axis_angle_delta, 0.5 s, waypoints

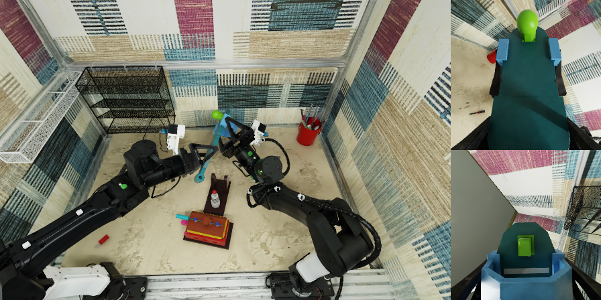R 365 -66 398, 64 59 50, 37 33 -87, 86. L 279 -23 376, 47 -88 -11, -38 -32 87, 78. Camera -122 -65 881, 63 0 -77, -3 -100 -2

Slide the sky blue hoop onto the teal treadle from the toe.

right position: -0.8 0.7 -0.1; rotation: -0.76 -0.59 0.27 0.7; gripper: 4.5
left position: 0.2 0.1 0.2; rotation: -0.27 -0.30 0.92 0.7; gripper: 3.6
